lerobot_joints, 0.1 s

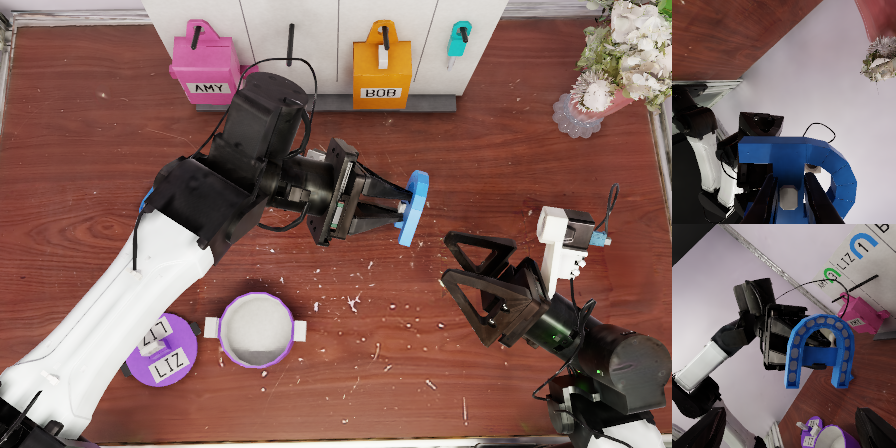R joints 12 55 18 52 -46 65, 262 -134 283, 54 82 18, 57 -20 -80, 89. L joints -33 108 97 -29 57 -109, 324 -76 274, -12 -93 -35, 79 -30 54, 19. Camera 159 2 859, 24 -1 -97, -2 -100 1
{"right_j1.pos": 12.4, "right_j2.pos": 55.4, "right_j3.pos": 18.4, "right_j4.pos": 52.2, "right_j5.pos": -45.7, "right_j6.pos": 64.7, "right_grip.pos": 93, "left_j1.pos": -33.3, "left_j2.pos": 107.6, "left_j3.pos": 96.7, "left_j4.pos": -28.9, "left_j5.pos": 57.0, "left_j6.pos": -109.0, "left_grip.pos": 20}

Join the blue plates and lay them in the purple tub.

{"right_j1.pos": 12.3, "right_j2.pos": 55.7, "right_j3.pos": 18.2, "right_j4.pos": 57.2, "right_j5.pos": -43.7, "right_j6.pos": 66.3, "right_grip.pos": 94, "left_j1.pos": -33.4, "left_j2.pos": 104.6, "left_j3.pos": 95.6, "left_j4.pos": -22.8, "left_j5.pos": 63.4, "left_j6.pos": -111.1, "left_grip.pos": 0}
